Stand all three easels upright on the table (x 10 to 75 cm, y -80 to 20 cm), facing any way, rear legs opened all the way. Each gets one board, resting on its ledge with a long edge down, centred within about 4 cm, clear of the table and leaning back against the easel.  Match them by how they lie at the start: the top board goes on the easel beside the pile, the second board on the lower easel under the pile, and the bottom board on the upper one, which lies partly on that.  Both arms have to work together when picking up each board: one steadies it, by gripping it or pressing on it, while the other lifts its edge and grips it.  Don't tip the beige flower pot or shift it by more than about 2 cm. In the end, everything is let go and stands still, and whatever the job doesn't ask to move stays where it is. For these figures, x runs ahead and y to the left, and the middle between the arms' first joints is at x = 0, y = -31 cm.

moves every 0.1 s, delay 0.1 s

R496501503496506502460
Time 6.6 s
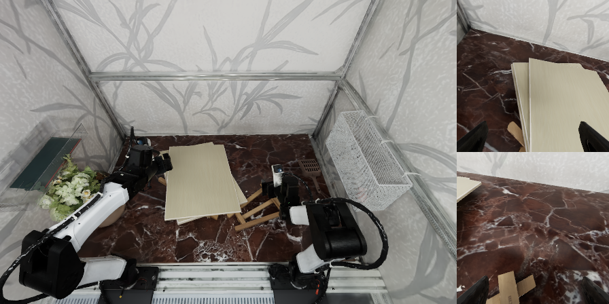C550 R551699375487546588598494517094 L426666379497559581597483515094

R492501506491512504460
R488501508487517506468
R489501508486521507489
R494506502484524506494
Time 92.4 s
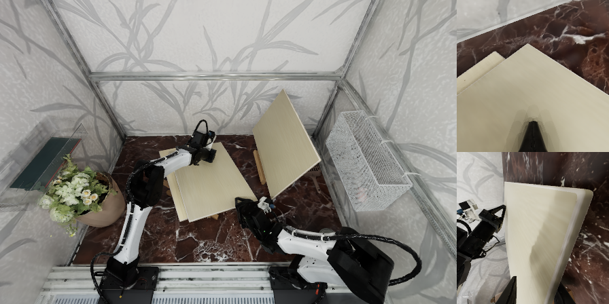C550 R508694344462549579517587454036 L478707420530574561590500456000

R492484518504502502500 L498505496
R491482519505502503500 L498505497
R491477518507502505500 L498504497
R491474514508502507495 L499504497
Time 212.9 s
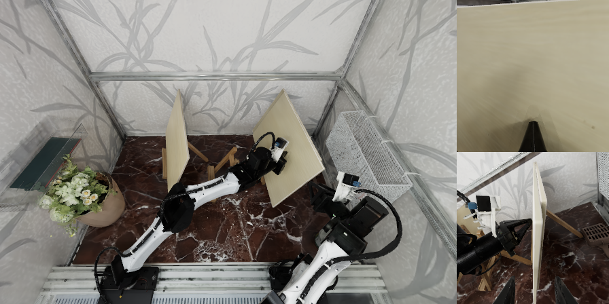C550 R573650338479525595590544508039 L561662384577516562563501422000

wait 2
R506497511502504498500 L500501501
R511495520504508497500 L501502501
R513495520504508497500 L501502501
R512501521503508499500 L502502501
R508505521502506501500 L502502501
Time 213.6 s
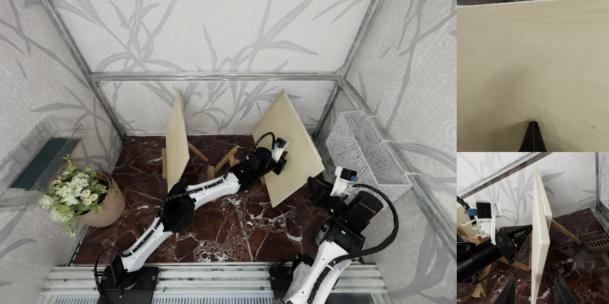C550 R574647343483523596591540507039 L561662384577516562563501422000

R503507518502504501500 L503502500
R502509513501502502500 L502503500
R501508509500502501500 L502503499
R499509507499500502500 L502504499
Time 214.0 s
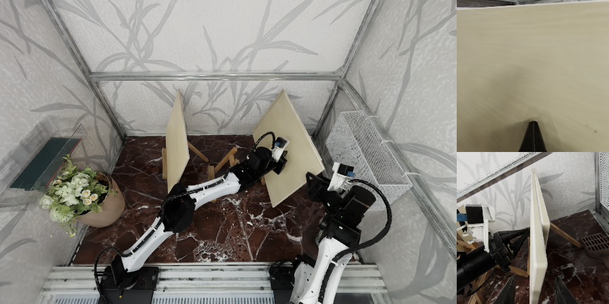C550 R574649347483522596591541507039 L561662384576515563563501423000

R497511506 L502504499
R497511506499499502500 L502504499
R496511505499499502500 L501504499
R496511506498499502500 L501505498
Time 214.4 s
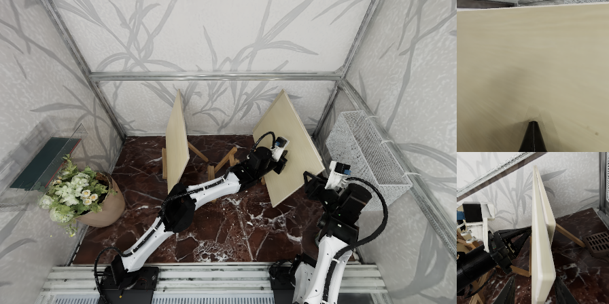C550 R572650349480523595590542508039 L561661385576515563564501423000

R498510504 L500504498
R500509502 L500504499
R502507501 L500505499
R502506501 L500504498
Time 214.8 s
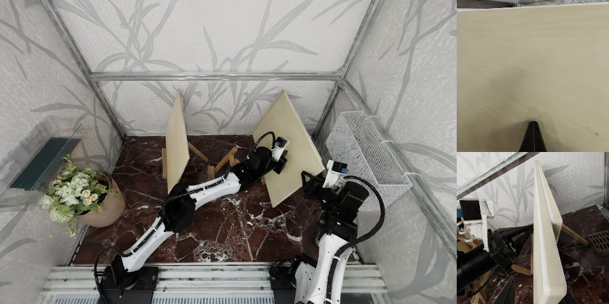C550 R571651350479525595590543509039 L561661385576515563564501423000

R502506501 L500504499
R501506501 L500504499
R501505500 L500504499
R501503500500500501460 L500504499
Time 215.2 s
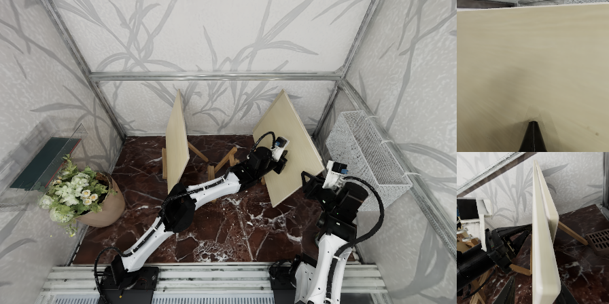C550 R571653350479525595590543508039 L561662385576515563564501423000

R501500500501500500460 L500504499
R500500500501500500482 L500504499
R500500500501500500493 L501503499
R500500500500500500493 L501503499
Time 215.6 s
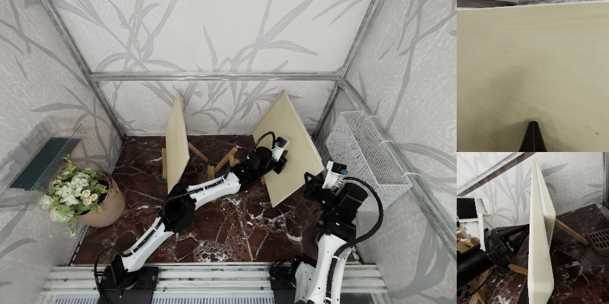C550 R571653350479525595590544508008 L561662385576515563564501423000

R501500500500500500493 L501503499
L501503499
L501503499
L501503499
L501503499
L501502499
L501502499
L501502499
L501502499
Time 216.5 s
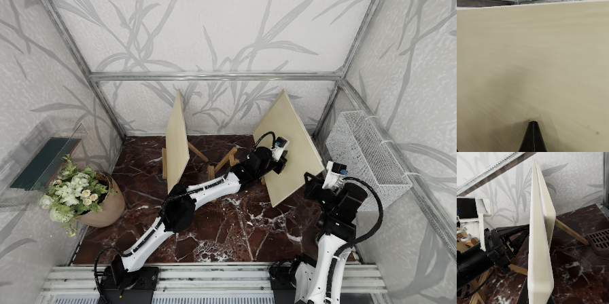C550 R571653350479524595590544508008 L561662385576516563564501423000

L501502499
L500502499
L500502499
L501502499
L500502499
L501502499
L500502499
R499500499500499501493 L500502499
L500502499
R499499499499498501493 L498496499
R499498498 L494490498
R499496498 L491483498
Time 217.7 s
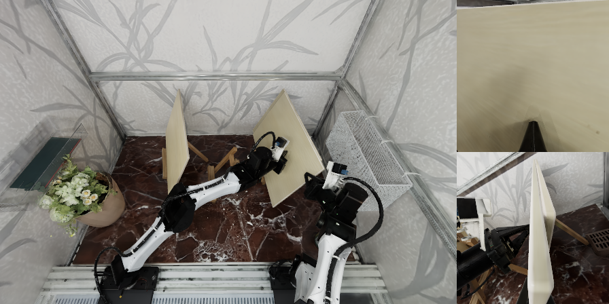C550 R571653350479524595590544509008 L561662385576516563564501423000

R498495497498498501493 L488475498
R498494497497497502493 L484462499
R498492496497497502493 L479449499
R500490496496499503493 L473435496503498496500
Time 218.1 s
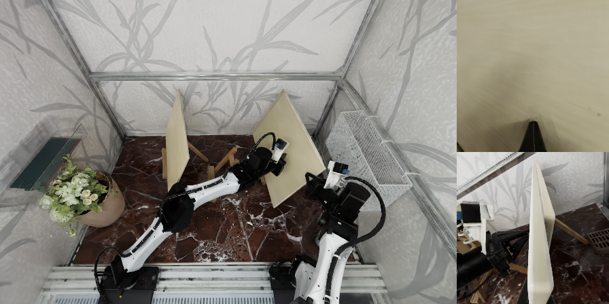C550 R572652350478525594590544509008 L560665382577523560562501421000

R499492496497499503493 L476430499505497493500
R499495497497499503493 L481427503507496490500
R501494497496501504493 L478419502509496488500
R501495498497501504493 L480429503508496490500
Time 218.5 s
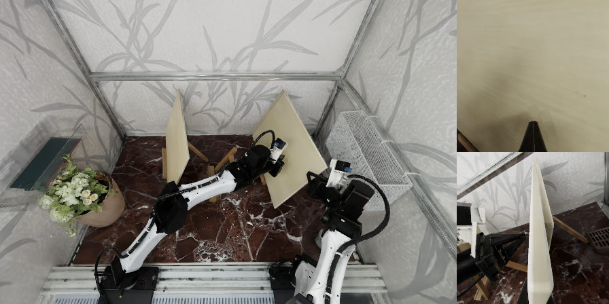C550 R572651350477527593589545509008 L557663379577528557560501420000

R498488497497501503493 L474423496508495490500
R498490498498501503493 L477424500509495489500
R499491498498501503493 L480429502509495489500
R498486498499501503493 L477424500509494488500
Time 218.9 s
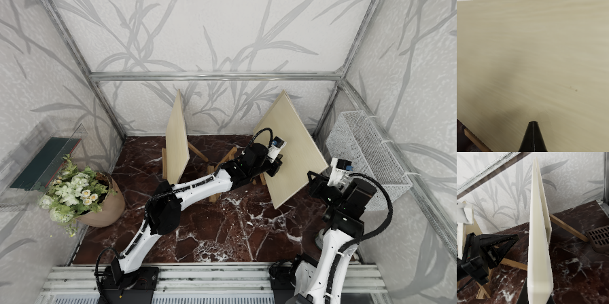C550 R572649349477529593589545508008 L554658377577529557559501419000

R497481498 L473424494508494489500
R497482498 L474428496508494489500
R497484499 L478428501509494488500
R496479500 L476424497510494488500
